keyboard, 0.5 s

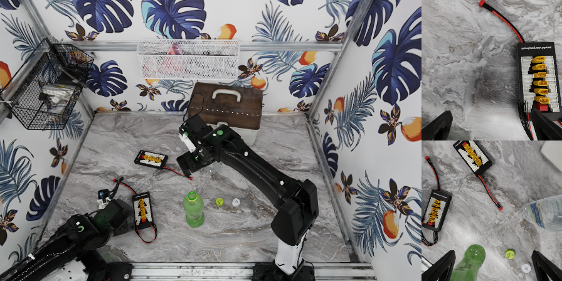R -54 672 436, -31 90 31, 81 8 59, 91. L -328 802 282, -16 84 51, 96 2 27, 92. Camera 885, 0 78 62, 100 0 0

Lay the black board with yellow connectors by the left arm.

R> d54 f24 s3 l1 L> d20 f4 w16 j1
